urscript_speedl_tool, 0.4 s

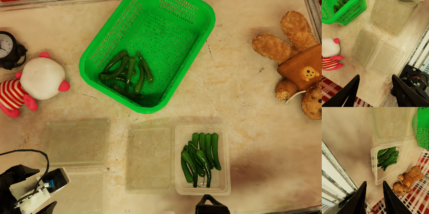R 106 657 -52, 7 84 53, 3 -54 84, 39. L -244 563 -12, 21 92 32, 50 18 -85, 72. Camera 749, 0 96 28, 100 0 0

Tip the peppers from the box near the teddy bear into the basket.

speedl(in_tool([-0.002, 0.001, 0.000, -0.01, -0.01, 0.01]), a=5) # right
rq_move(153) # right
speedl(in_tool([0.000, 0.000, 0.000, 0.00, 0.00, 0.00]), a=5) # left
rq_move(62) # left
